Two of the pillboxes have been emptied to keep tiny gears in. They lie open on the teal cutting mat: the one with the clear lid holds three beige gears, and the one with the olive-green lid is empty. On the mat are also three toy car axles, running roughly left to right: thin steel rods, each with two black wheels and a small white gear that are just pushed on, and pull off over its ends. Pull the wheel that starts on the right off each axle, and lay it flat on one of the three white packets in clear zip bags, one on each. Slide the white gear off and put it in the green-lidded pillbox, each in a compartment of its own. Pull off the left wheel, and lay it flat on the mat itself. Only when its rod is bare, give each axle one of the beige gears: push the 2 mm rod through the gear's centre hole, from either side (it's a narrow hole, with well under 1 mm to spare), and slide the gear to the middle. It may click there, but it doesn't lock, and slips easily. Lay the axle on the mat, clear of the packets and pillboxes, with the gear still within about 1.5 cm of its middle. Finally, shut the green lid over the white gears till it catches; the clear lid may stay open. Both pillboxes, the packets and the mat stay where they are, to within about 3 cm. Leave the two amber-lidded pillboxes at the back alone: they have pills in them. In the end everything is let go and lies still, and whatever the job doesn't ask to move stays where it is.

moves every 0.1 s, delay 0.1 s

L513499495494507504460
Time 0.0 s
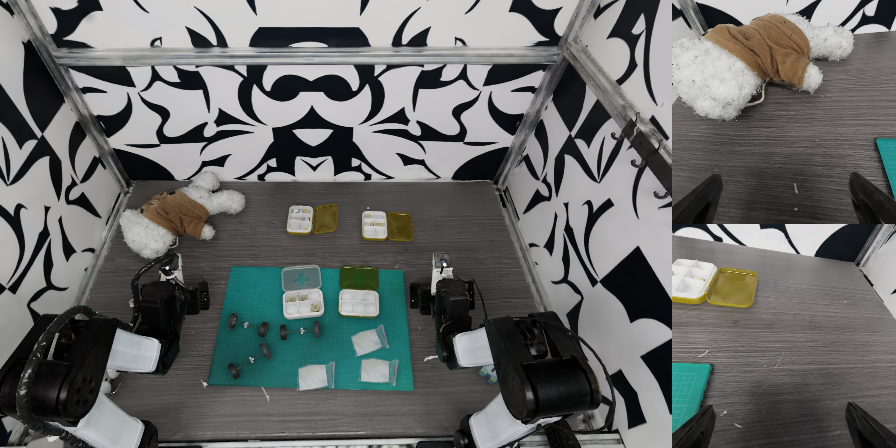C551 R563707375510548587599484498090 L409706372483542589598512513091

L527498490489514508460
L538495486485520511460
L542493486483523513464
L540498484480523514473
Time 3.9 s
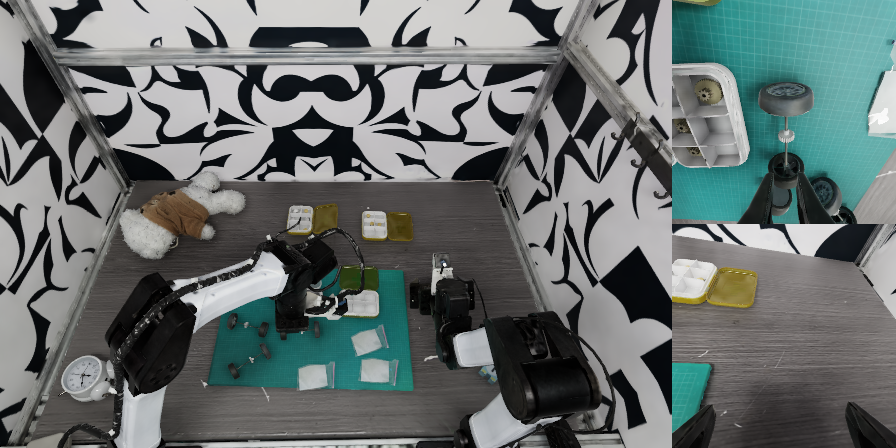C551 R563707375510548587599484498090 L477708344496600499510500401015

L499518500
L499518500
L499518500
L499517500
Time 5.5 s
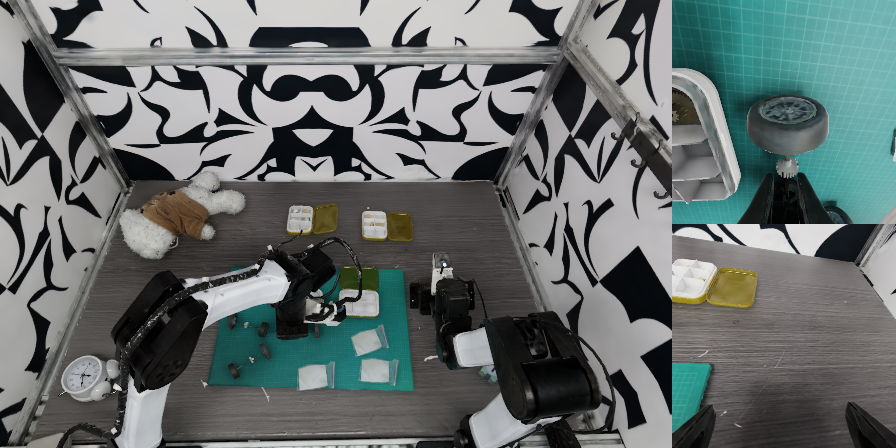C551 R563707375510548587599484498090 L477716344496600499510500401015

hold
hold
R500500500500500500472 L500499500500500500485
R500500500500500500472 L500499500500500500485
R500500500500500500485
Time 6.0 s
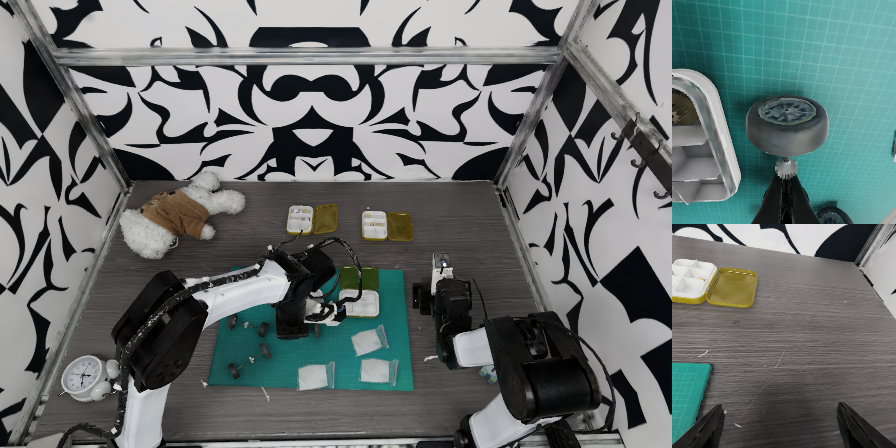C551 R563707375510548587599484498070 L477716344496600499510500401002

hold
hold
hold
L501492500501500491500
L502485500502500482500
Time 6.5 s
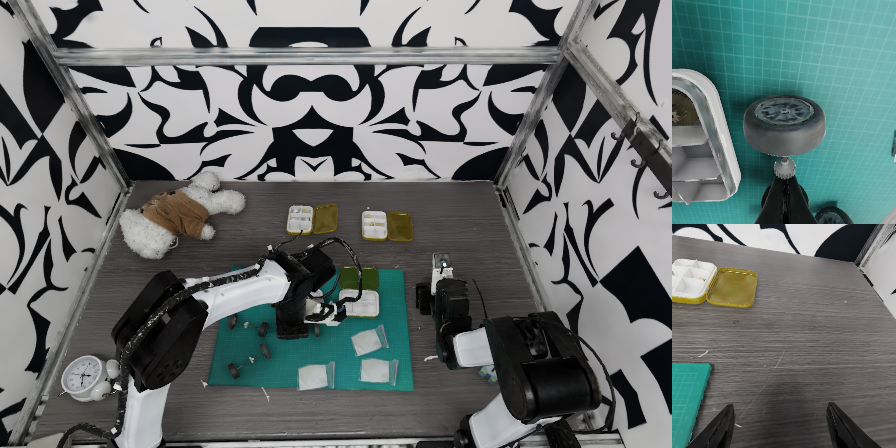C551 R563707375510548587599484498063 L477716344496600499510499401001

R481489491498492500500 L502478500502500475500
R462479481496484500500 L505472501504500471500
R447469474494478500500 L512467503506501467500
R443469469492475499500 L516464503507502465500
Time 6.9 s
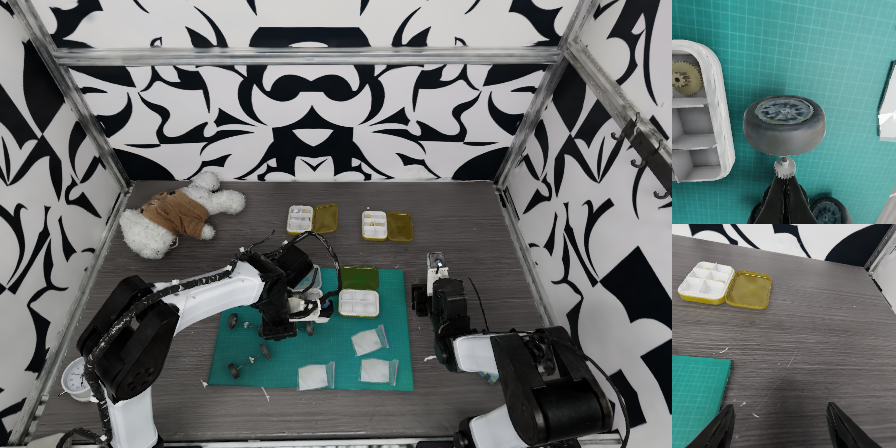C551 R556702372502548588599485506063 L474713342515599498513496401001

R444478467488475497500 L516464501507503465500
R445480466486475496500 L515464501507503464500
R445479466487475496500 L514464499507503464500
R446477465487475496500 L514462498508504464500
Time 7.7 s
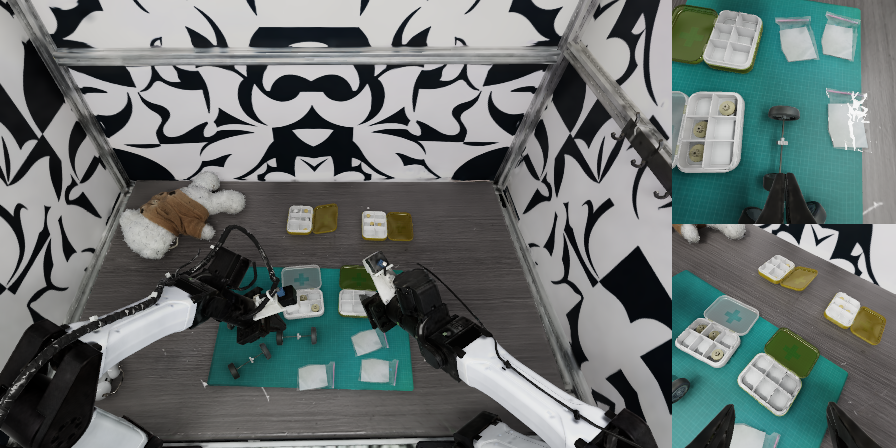C551 R519682353460560569581488558063 L473700339568573505513495401000

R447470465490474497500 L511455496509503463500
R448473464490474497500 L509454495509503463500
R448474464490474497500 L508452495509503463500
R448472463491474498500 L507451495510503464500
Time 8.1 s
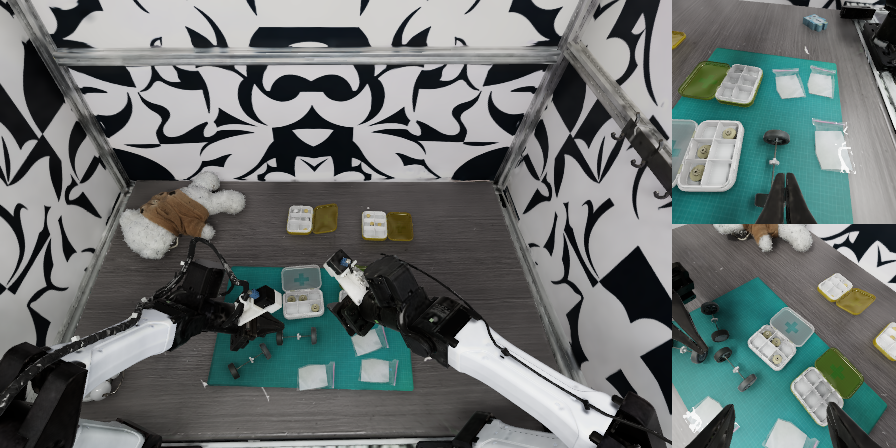C551 R502671344445566551562492578063 L473694337587549509513494401000

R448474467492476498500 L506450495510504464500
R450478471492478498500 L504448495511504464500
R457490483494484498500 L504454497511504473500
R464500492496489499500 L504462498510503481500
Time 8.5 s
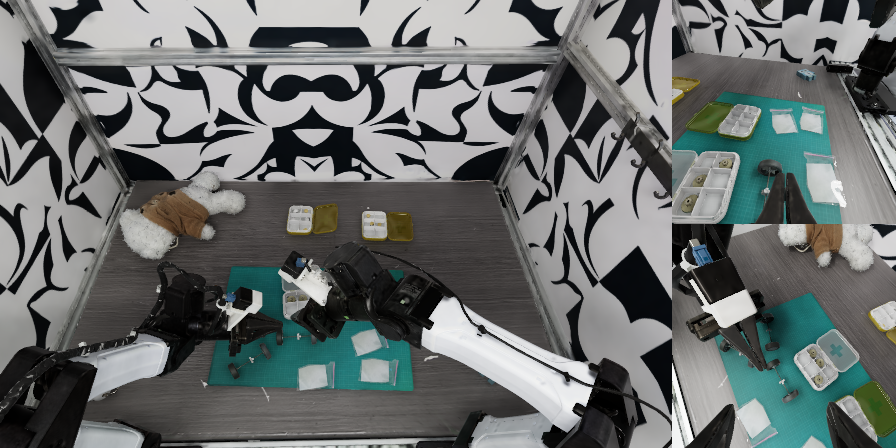C551 R484663335436570532542498591063 L474687335597521511513492401000

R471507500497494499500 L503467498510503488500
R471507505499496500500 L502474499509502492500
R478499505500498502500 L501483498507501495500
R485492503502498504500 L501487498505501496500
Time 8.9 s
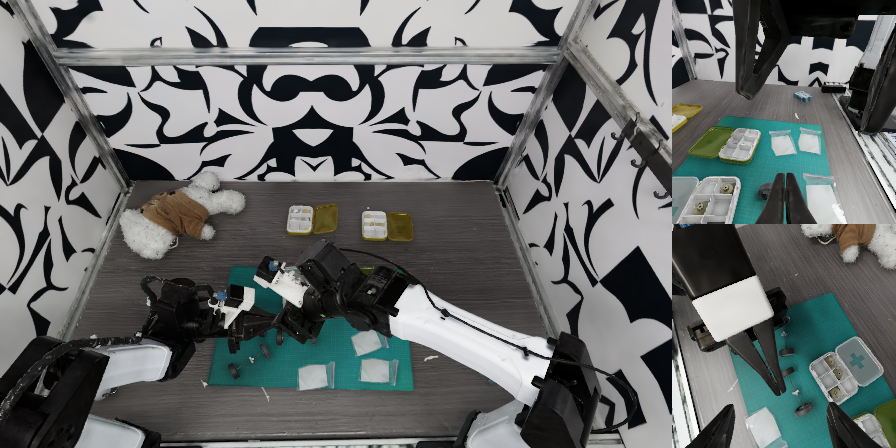C551 R476668335437574525537500593063 L475681335599510510511496401000

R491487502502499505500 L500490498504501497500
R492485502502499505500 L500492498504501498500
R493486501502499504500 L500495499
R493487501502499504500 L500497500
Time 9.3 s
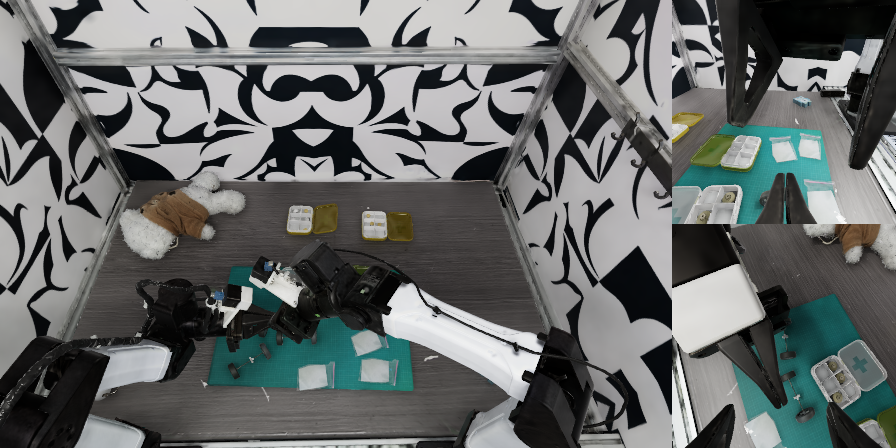C551 R475669335437574524536500593063 L475679335599507509510499400000

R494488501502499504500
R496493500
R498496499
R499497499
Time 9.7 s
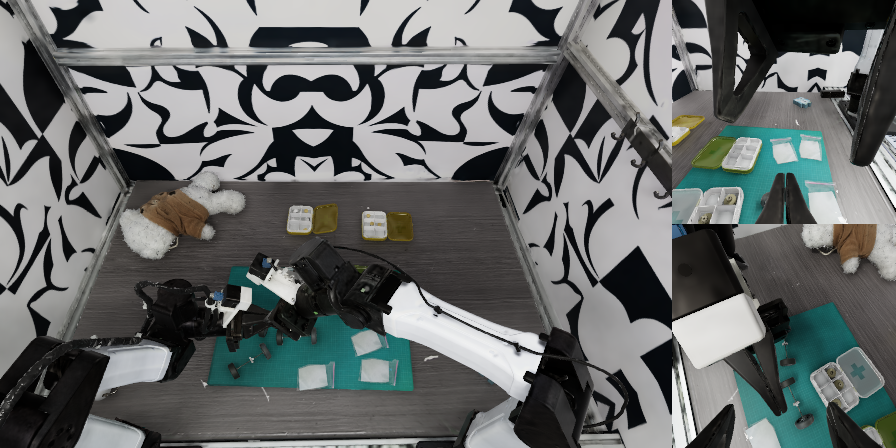C551 R473666336435571525536500593063 L475679335599507509509500400000

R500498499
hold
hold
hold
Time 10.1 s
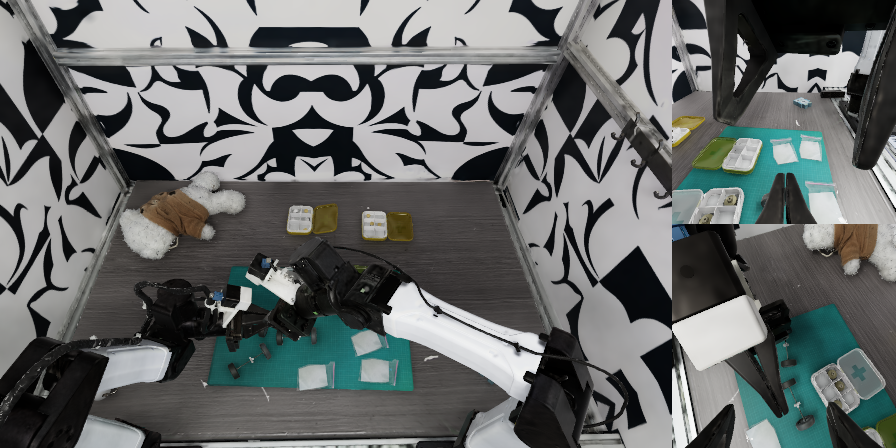C551 R473666335434571525535500594063 L475678335599507509509500400000

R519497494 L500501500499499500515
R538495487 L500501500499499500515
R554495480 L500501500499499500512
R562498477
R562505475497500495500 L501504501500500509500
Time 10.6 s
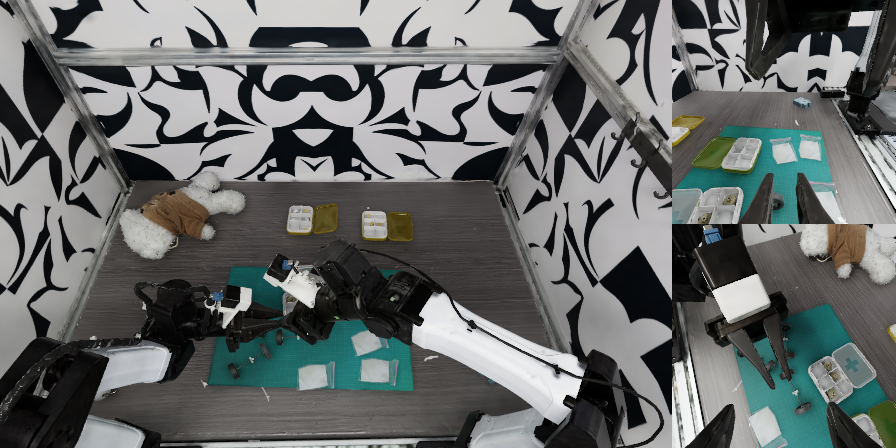C551 R482660332431567527536499593063 L475678335599507509509500400015

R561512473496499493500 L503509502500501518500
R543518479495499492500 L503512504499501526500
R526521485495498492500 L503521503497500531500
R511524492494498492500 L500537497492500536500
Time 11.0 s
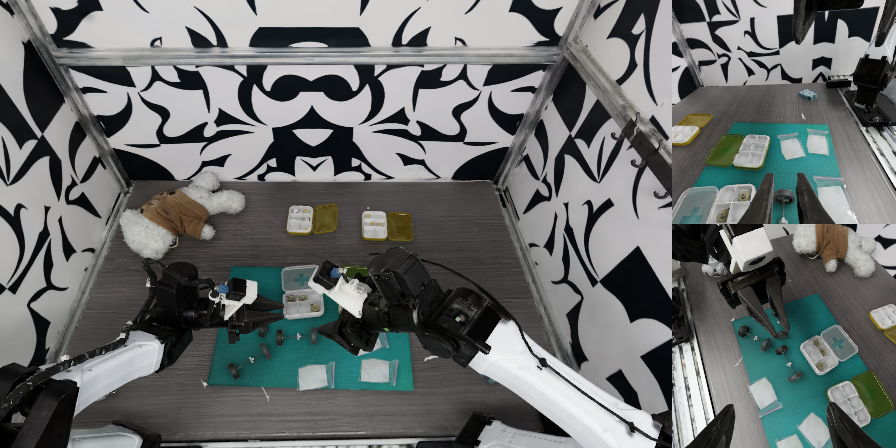C551 R498655327430565529537498593063 L476675338598518511510506401015

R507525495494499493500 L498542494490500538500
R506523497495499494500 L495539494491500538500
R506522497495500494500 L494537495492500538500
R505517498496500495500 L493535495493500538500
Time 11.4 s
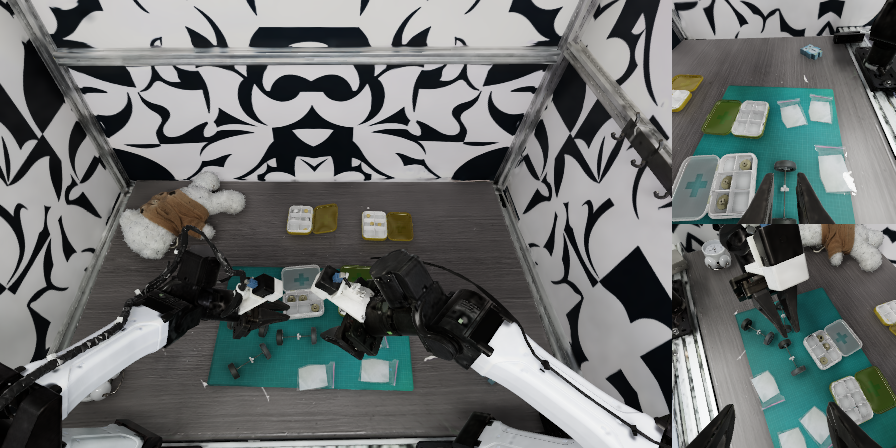C551 R499658325432568527536499593063 L477681339587549510509504401015

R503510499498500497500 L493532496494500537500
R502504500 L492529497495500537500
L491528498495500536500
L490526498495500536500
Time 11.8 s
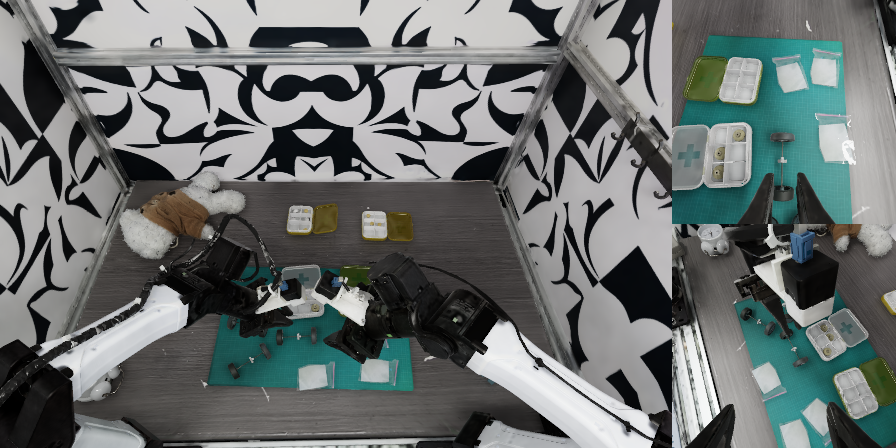C551 R500662325434571525536500593063 L478688339566575507508503400015

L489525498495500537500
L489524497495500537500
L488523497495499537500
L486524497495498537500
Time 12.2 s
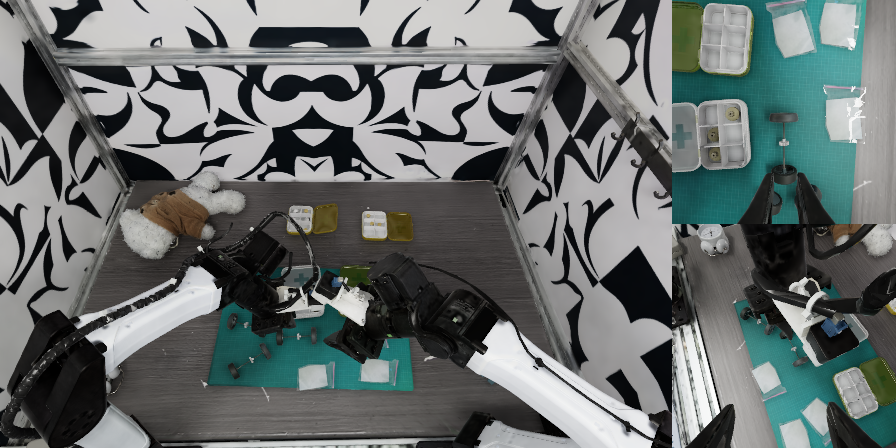C551 R500662325434571525536500593063 L479694340539592504506502400015

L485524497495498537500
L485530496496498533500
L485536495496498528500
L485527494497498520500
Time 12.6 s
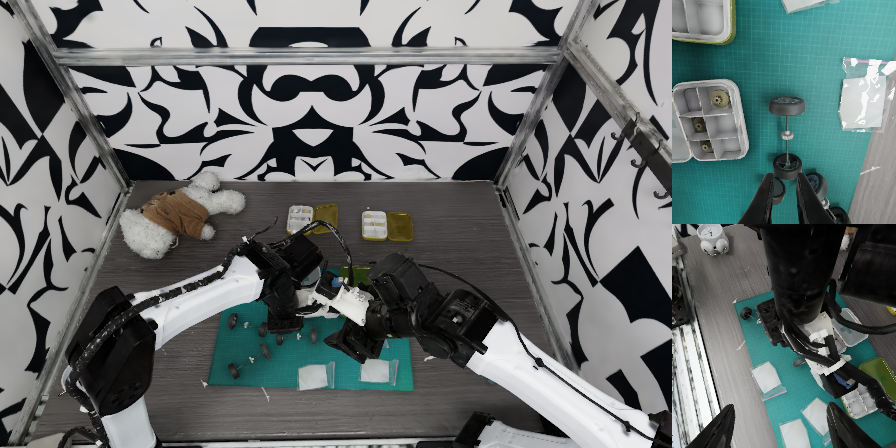C551 R500662325434571525536500593063 L479701341510599502505502400015

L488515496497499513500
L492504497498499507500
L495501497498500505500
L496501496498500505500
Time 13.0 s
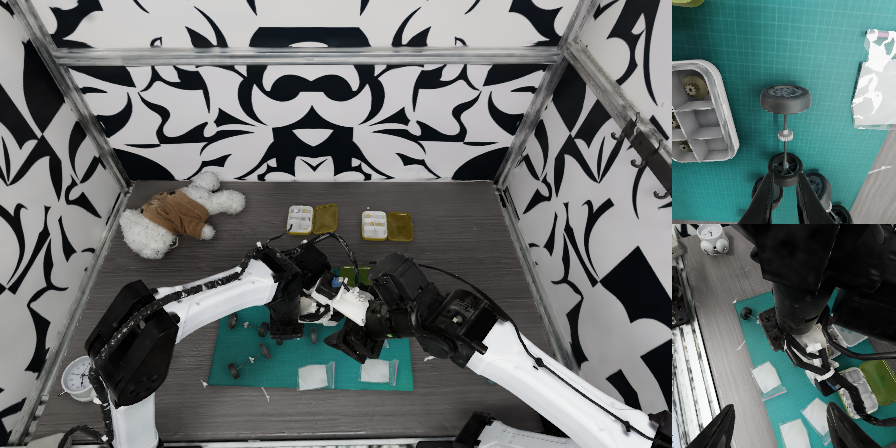C551 R500662325434571525536500593063 L476706340500600501506501400015

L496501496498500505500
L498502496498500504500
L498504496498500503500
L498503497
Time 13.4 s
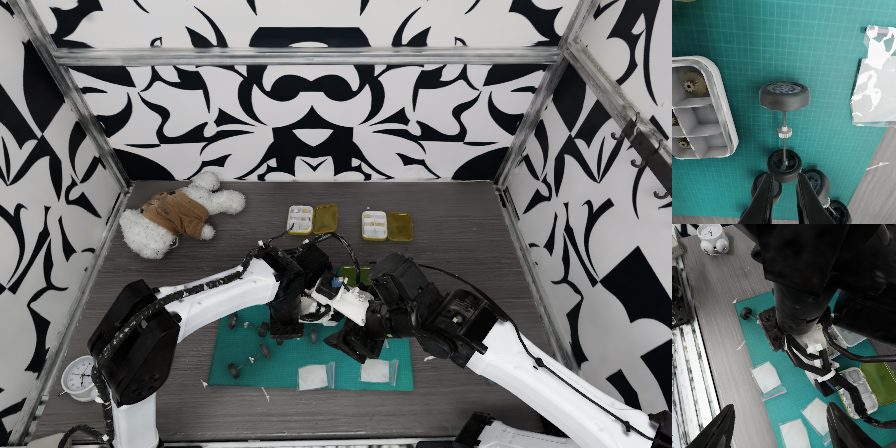C551 R500662325434571525536500593063 L476706340497600500507500400015

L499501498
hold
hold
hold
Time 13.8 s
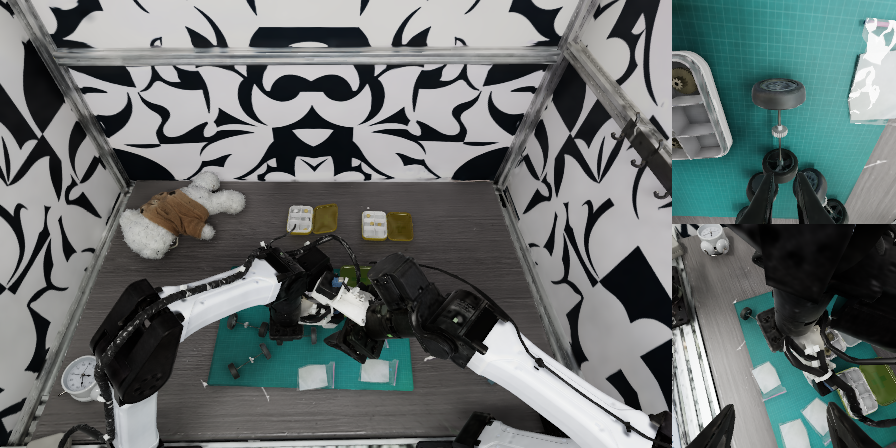C551 R500662325434571525536500593063 L475707339496600499507499400015

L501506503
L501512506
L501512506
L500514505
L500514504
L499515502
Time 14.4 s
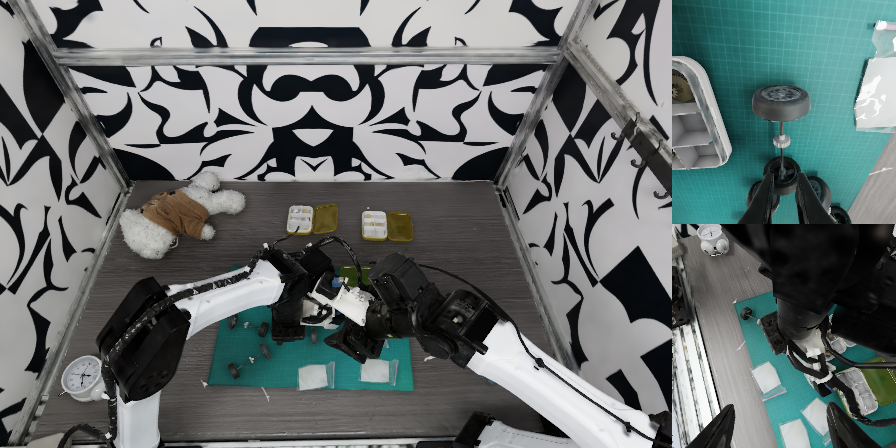C551 R500662325434571525536500593063 L476709340496600499507499400015

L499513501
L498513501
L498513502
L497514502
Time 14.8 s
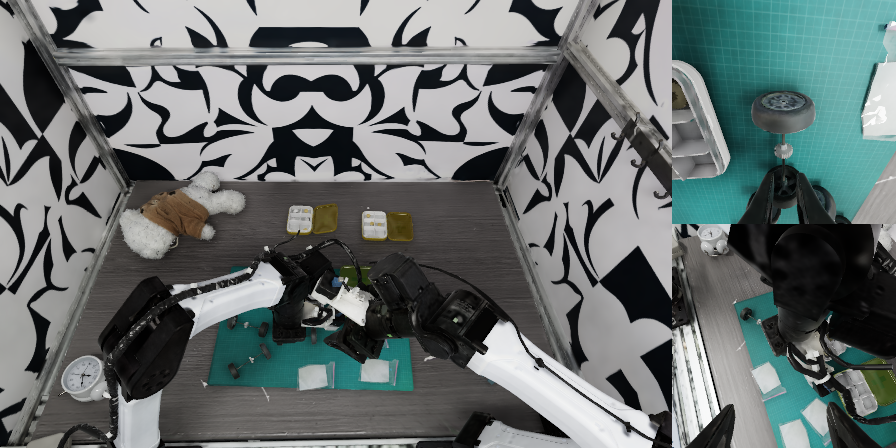C551 R500661325434571525536500593063 L476711340496600499507500400015

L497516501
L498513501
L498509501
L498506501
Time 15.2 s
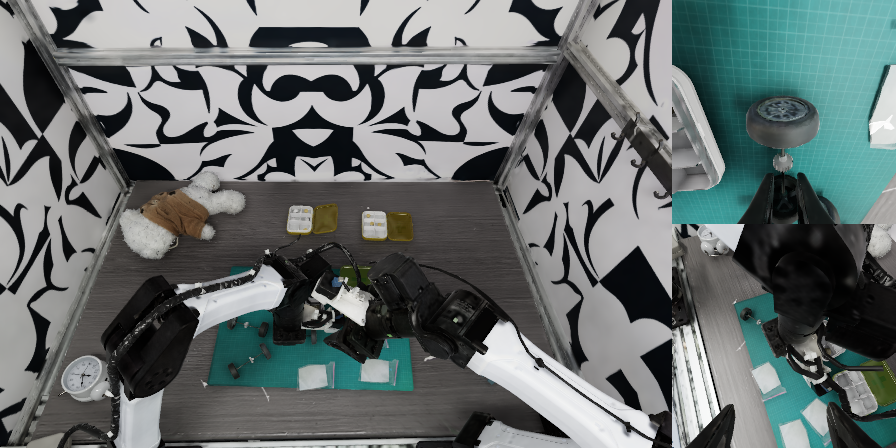C551 R500661325434571525536500593063 L476714340496600499507499400015

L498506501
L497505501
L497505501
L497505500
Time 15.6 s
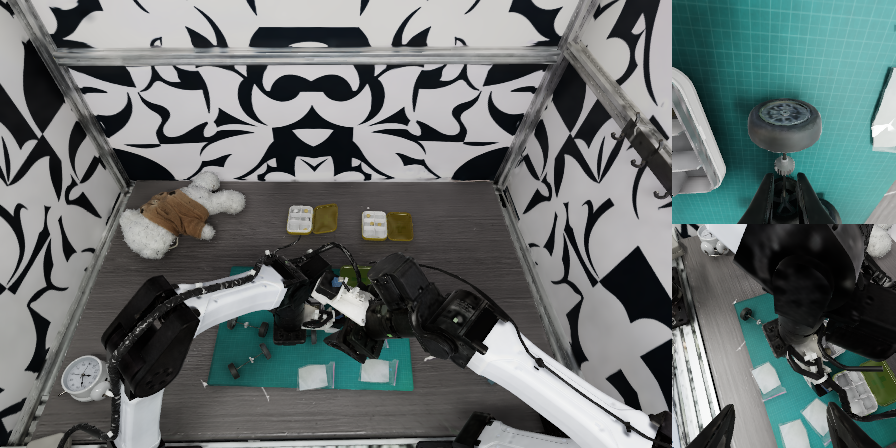C551 R500661325434571525536500593063 L476715340496600500507500400015

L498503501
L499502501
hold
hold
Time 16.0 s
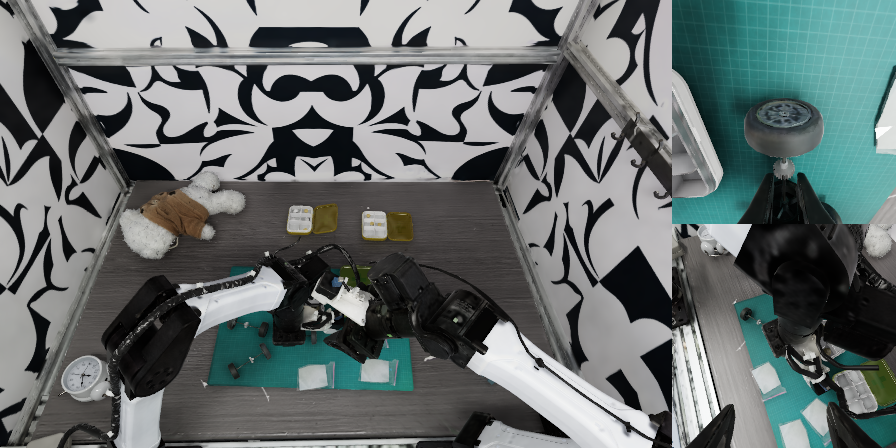C551 R500661325434571525536500593063 L476715340496600500506500400015

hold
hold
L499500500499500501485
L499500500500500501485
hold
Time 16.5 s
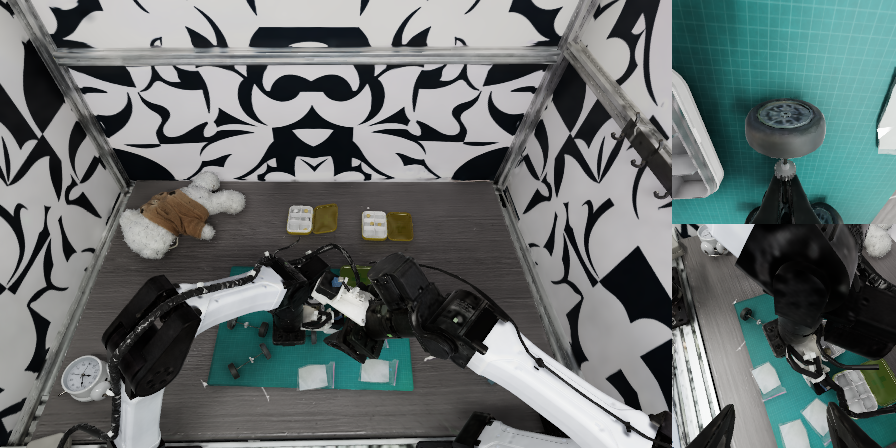C551 R500661325434571525536500593063 L476716340496600499506500400002

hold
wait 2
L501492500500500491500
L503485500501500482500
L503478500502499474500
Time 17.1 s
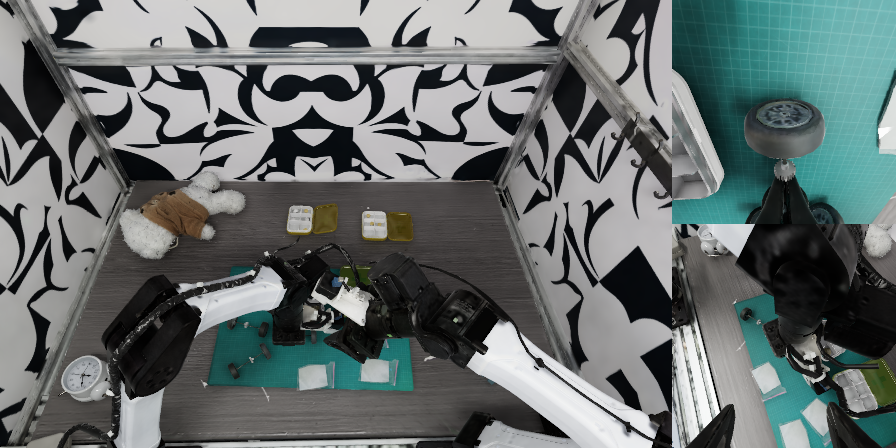C551 R500661325434571525536500593063 L476716340498600500506500400001

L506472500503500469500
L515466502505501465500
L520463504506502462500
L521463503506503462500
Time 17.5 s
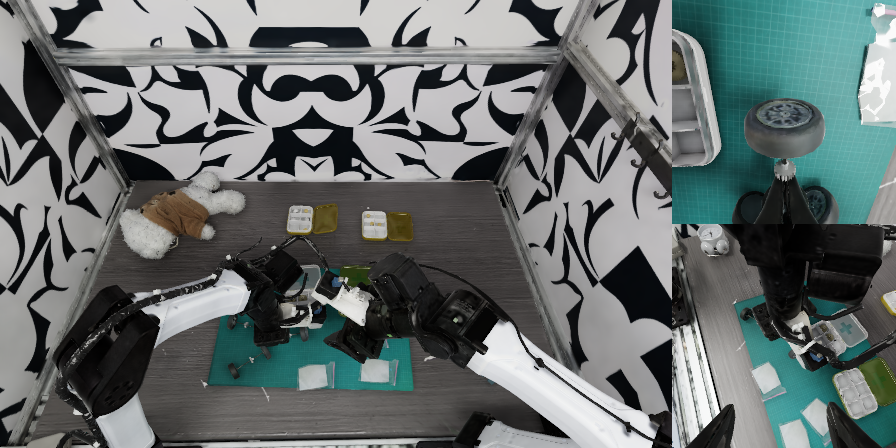C551 R500661325434571525536500593063 L472711339520598500510498401001

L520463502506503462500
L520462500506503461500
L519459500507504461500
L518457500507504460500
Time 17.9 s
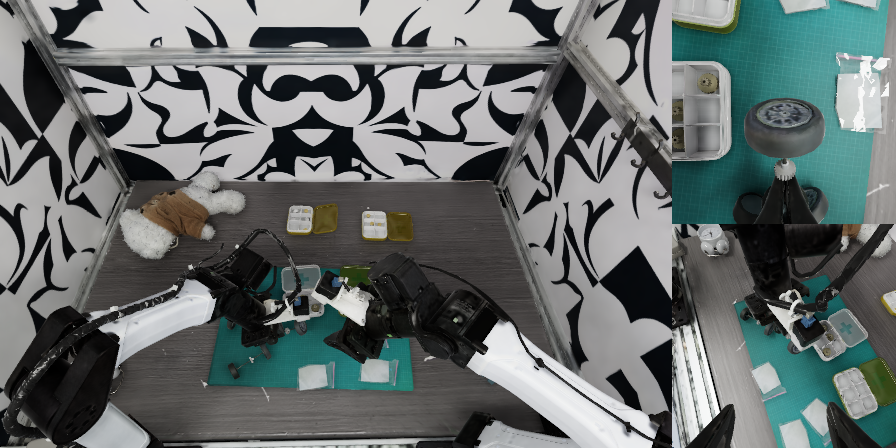C551 R500661325434571525536500593063 L472706338548588503512497401001

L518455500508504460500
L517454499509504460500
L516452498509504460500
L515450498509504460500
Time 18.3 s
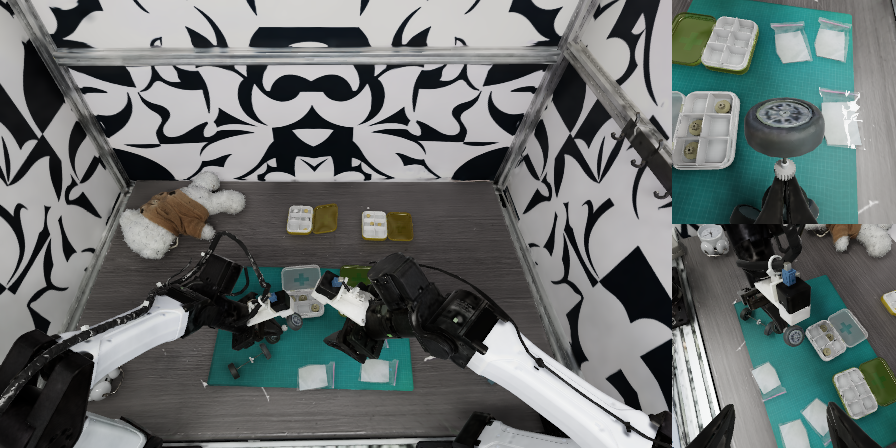C551 R500661325434571525536500593063 L472700337572569507513496401001

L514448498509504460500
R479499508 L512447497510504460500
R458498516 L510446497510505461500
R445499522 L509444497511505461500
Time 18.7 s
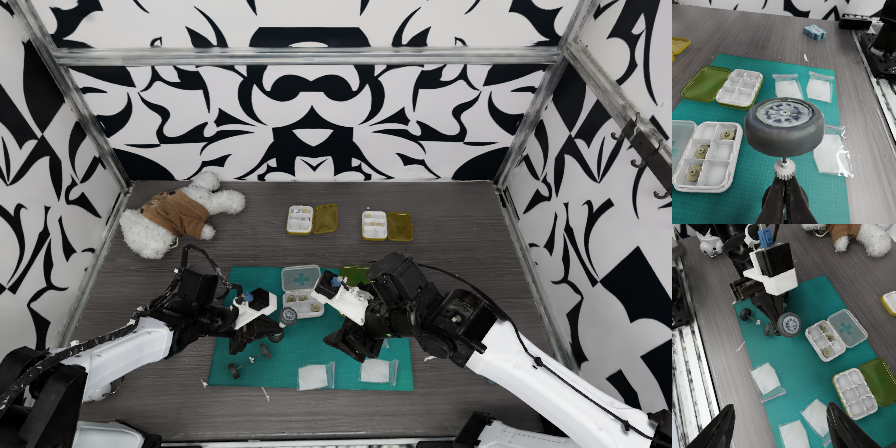C551 R499662326435572525535500594063 L473694336589544511515493401001

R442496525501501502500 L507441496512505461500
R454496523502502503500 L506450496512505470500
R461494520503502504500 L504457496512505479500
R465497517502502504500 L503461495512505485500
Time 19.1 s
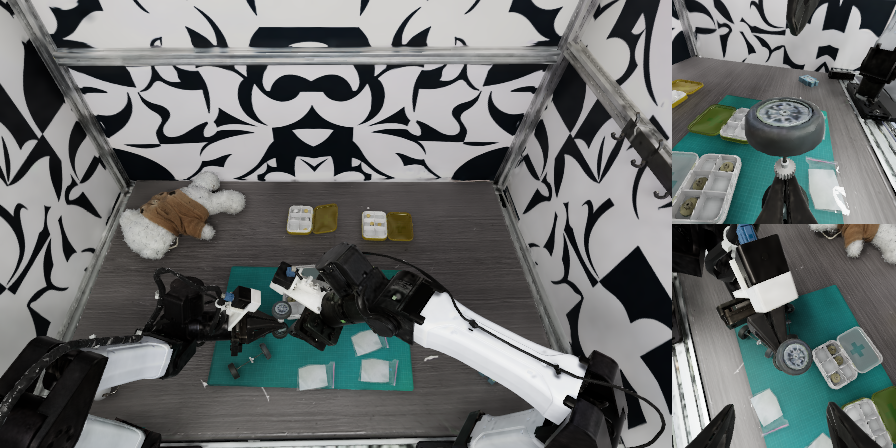C551 R483666331436574522534501594063 L474688336598518513515490402001

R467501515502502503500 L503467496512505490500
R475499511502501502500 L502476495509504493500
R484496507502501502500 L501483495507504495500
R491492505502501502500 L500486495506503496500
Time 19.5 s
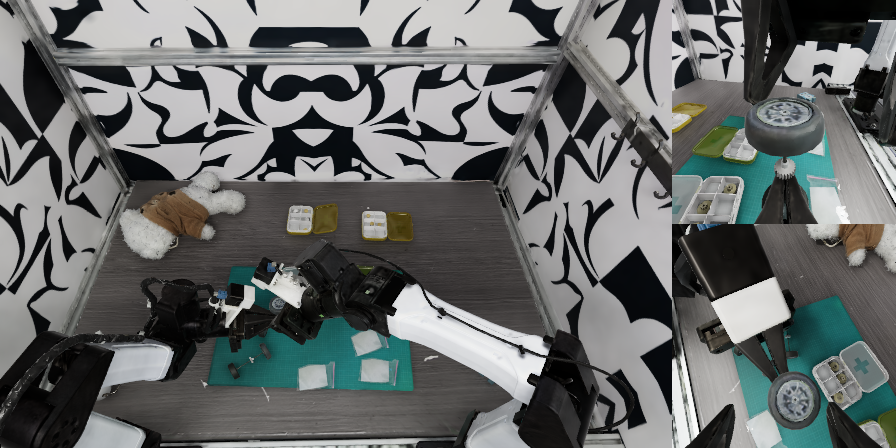C551 R475668334436573523534501594063 L475682336599509512513495401001

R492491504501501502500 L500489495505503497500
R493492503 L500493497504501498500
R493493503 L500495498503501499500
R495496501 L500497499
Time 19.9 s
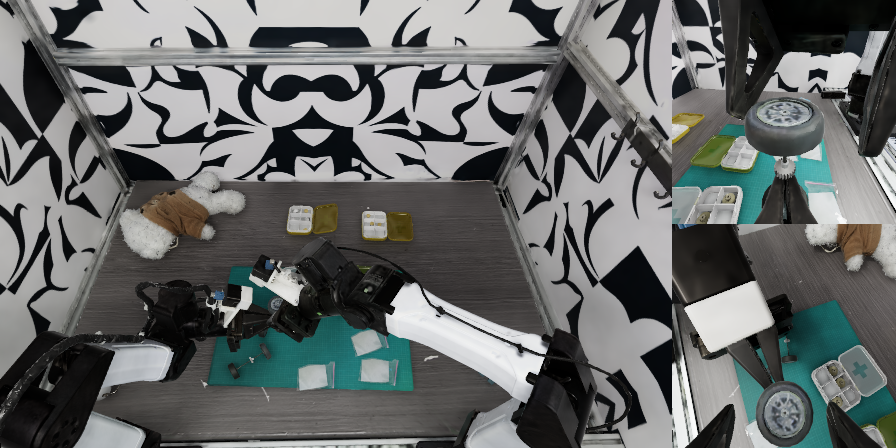C551 R474666335434572524534500594063 L475679335599506510510498401001

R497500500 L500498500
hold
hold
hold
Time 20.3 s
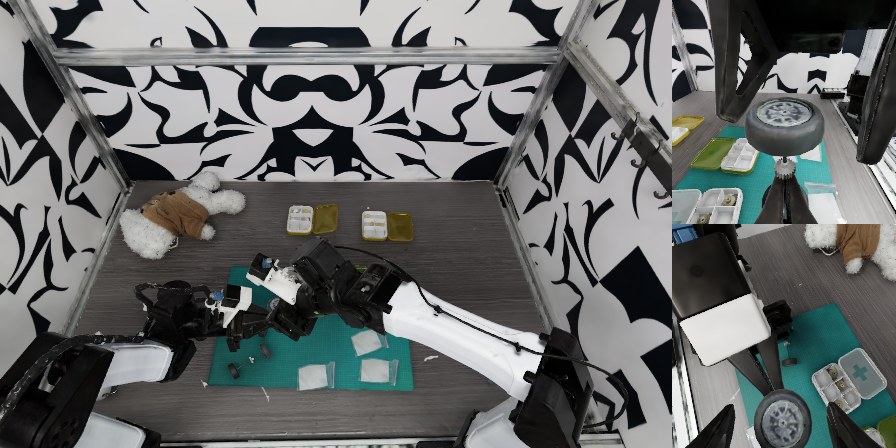C551 R473666335434572524535501594063 L475679335599506509509499400001

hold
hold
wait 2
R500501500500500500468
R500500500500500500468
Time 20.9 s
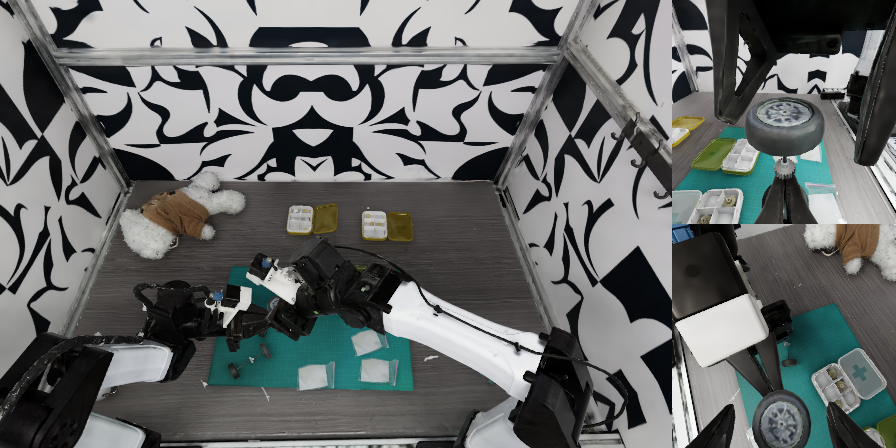C551 R473666335434571524535501594055 L475678335599506509509499400001

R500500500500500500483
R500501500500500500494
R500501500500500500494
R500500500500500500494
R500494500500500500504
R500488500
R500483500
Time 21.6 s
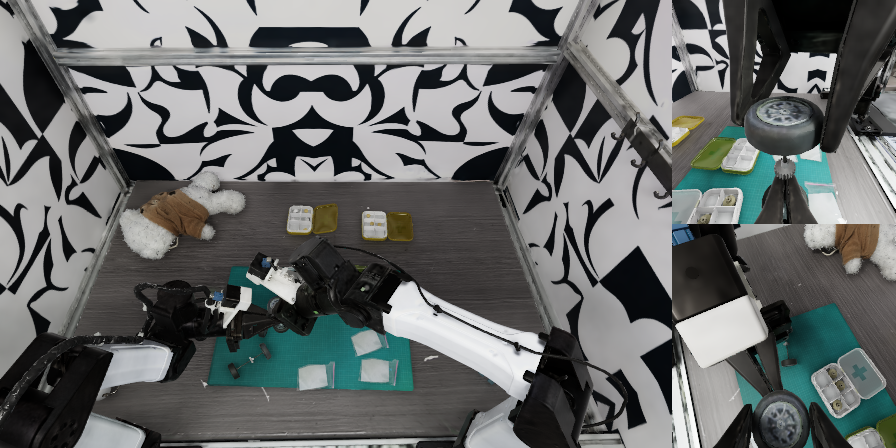C551 R473666335435572524535501594038 L475679335599506509509499400001

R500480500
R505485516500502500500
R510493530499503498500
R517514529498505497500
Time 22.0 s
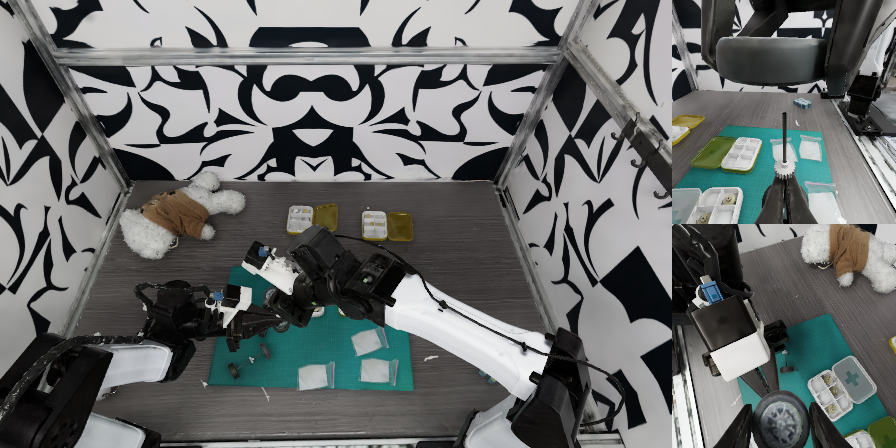C551 R472658338433570526536500593038 L475679335599506510510499400001

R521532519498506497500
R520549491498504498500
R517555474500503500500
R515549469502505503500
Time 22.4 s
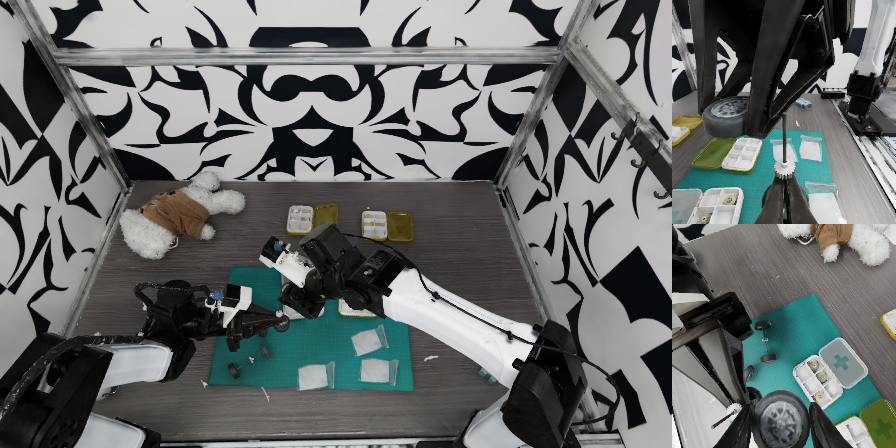C551 R479672343440575528543501590038 L475679335599506510510499400001

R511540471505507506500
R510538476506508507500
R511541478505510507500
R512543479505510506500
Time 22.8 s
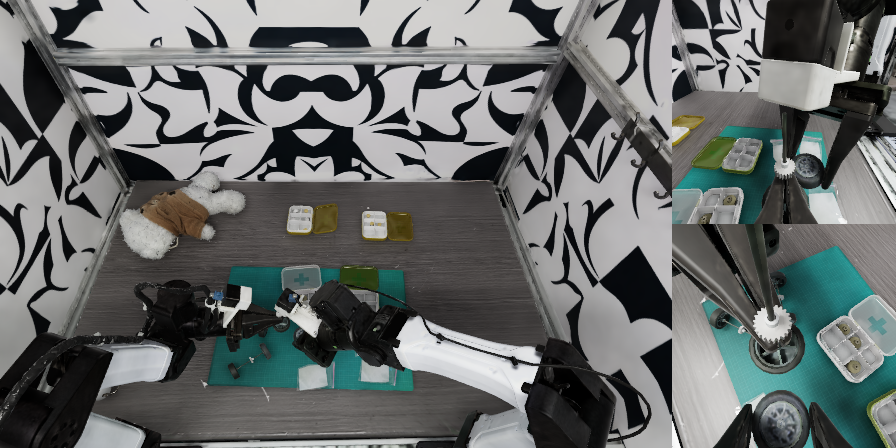C551 R485691329442576529545501589038 L475679335599506510510499400001

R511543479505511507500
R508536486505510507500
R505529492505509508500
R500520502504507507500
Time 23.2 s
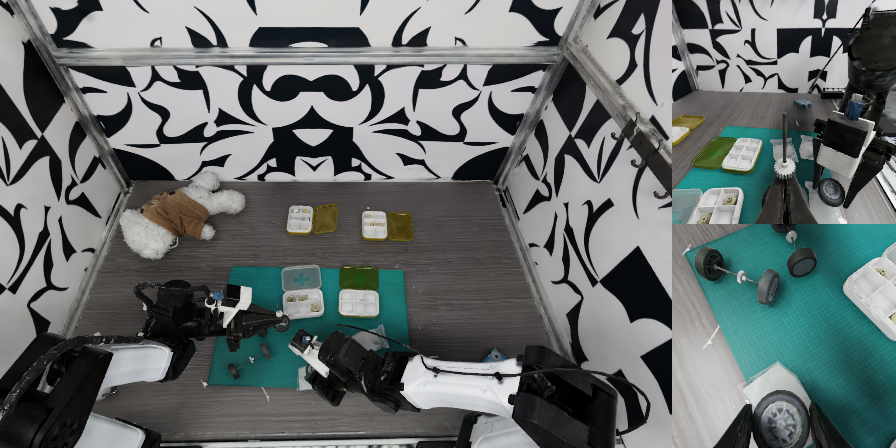C551 R490708320444576533550500586038 L475679335599506510510499400001

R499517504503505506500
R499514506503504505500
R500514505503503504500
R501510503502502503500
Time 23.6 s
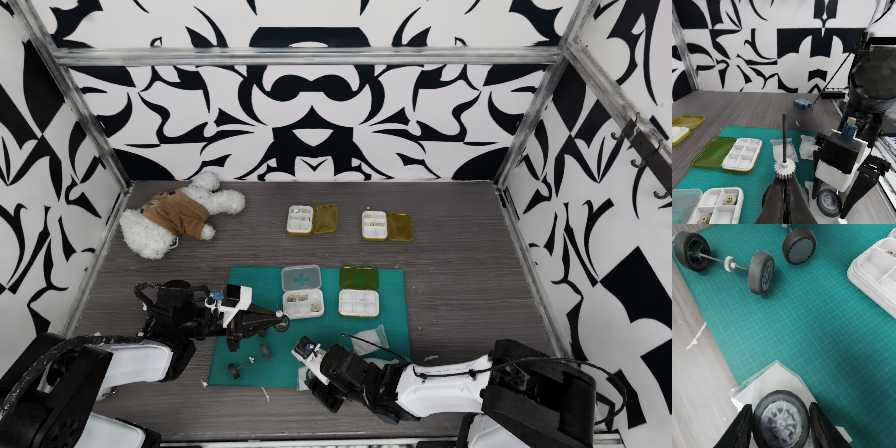C551 R490715320443573536554500584038 L475679335599506510510499400001

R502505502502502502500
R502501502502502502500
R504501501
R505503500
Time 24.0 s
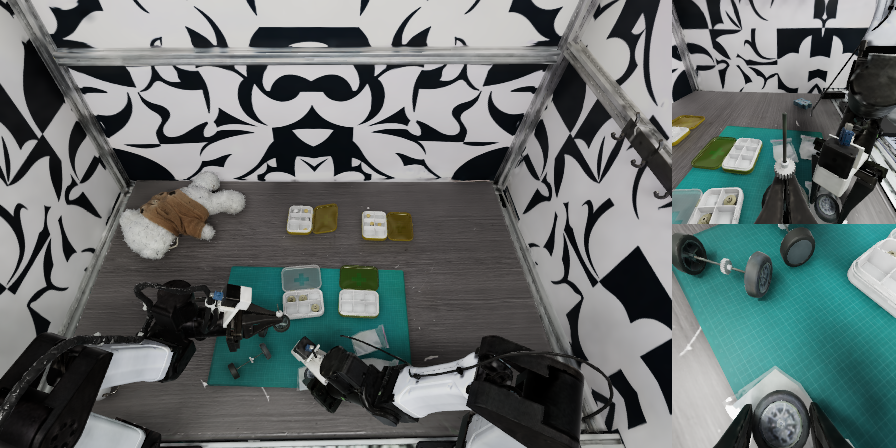C551 R488716321441571538555501584038 L475679335599506510510499400001

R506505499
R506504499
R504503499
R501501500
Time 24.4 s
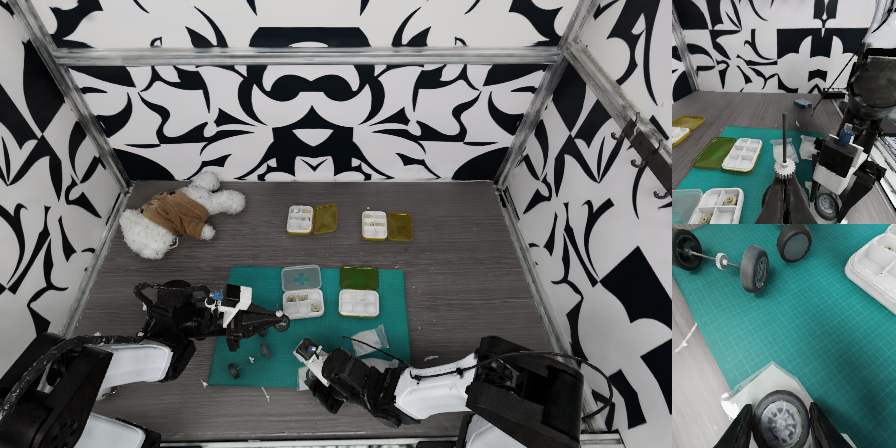C551 R490717321442571539555500583038 L475679335599506510510499400001

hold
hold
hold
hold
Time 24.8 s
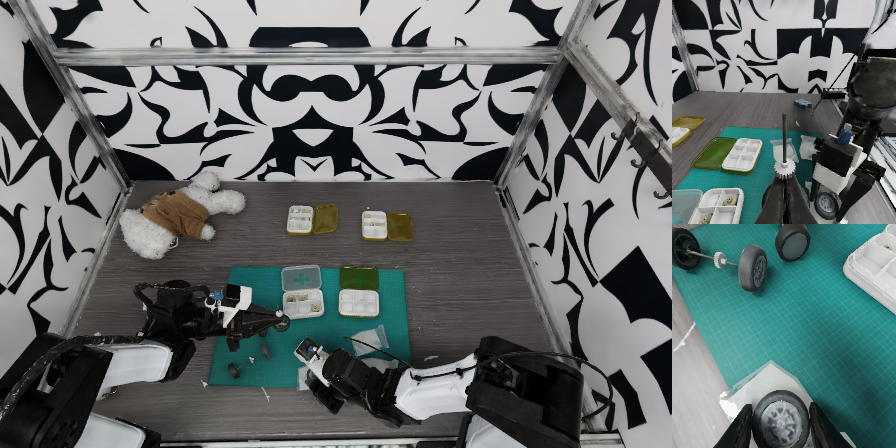C551 R490717321442571539556500583038 L475679335599506510510499400001

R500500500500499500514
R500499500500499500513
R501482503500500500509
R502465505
